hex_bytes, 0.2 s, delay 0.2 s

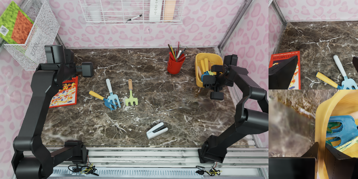R 428 747 472, 5 93 35, 13 -36 93, 4. L -277 541 451, 0 65 76, 100 2 -1, 85. Camera 813, -2 86 52, 100 2 0

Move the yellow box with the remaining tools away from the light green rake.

7F87FD803800800800FFF80080080080080080001B
